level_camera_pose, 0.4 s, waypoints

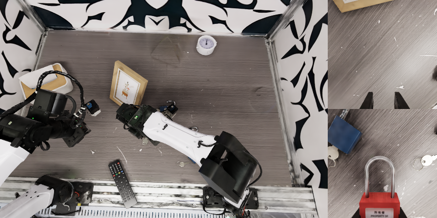R -19 726 170, 17 97 18, 69 2 -72, 38. L -267 646 158, 21 95 23, 66 4 -75, 27. Camera 777, 1 94 34, 100 -1 0
R495682292517597518569502428038 L433662289521595523566504425027

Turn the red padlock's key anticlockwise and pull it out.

R496687292518597518569501427000 L435660289525594523565501424027
